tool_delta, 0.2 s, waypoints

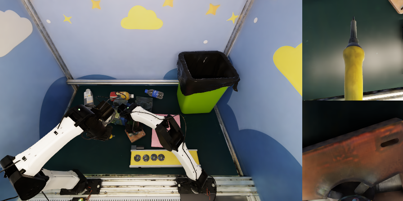R -95 840 427, 1 100 3, 97 -1 24, 39. L -225 666 308, 3 99 14, 98 0 -17, 14. Camera 879, 1 77 64, 100 -1 0

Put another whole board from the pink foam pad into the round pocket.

R500499506500501499490 L500500500500500500486
